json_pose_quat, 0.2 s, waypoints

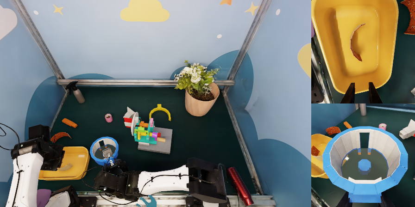R 147 138 145, 70 48 -53, 51 -85 -10, 38. L 162 375 139, 20 12 -97, 98 -4 20, 22. Camera -117 -63 898, 63 0 -77, 0 -100 0
{"right": {"position": [0.147, 0.138, 0.145], "rotation": [0.170, -0.847, -0.211, -0.456], "gripper": 0.038}, "left": {"position": [0.162, 0.375, 0.139], "rotation": [0.029, 0.713, 0.692, 0.113], "gripper": 0.022}}

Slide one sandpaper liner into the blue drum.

{"right": {"position": [0.151, 0.131, 0.112], "rotation": [0.125, -0.838, -0.228, -0.480], "gripper": 0.000}, "left": {"position": [0.159, 0.385, 0.126], "rotation": [0.018, 0.682, 0.727, 0.075]}}
